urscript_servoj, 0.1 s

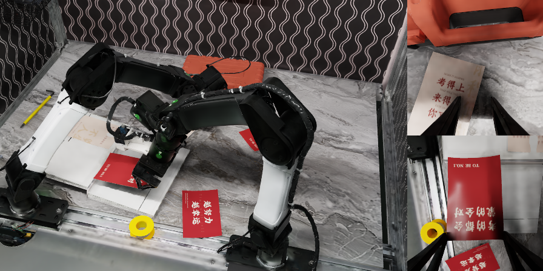R joints 67 89 56 -36 -6 -16, 121 17 94, 5 39 -92, 99 -12 0, 91. L joints -46 136 102 -32 -20 -38, 419 -42 16, 50 -4 -86, -6 -100 1, 51. Camera -569 -286 938, 70 17 -70, 23 -97 0
servoj([1.1635, 1.5455, 0.9840, -0.6280, -0.1079, -0.2732]) # right
rq_move(8) # right
servoj([-0.7948, 2.3815, 1.7814, -0.5562, -0.3431, -0.6669]) # left
rq_move(117) # left

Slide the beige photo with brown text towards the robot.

rq_move(14) # right
servoj([-0.8147, 2.4143, 1.8462, -0.6141, -0.3341, -0.7039]) # left
rq_move(115) # left
